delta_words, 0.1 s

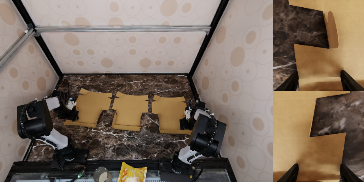R 348 871 386, 3 99 13, 100 -2 -4, 75. L -435 872 452, 3 99 13, 99 -1 -14, 75. Camera 887, 1 78 62, 100 -1 0

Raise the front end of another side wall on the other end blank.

R left 8 down 10 near 1 ccw 1 close 5 L right 1 down 8 near 4 tipnear 1 tipleft 1 close 5
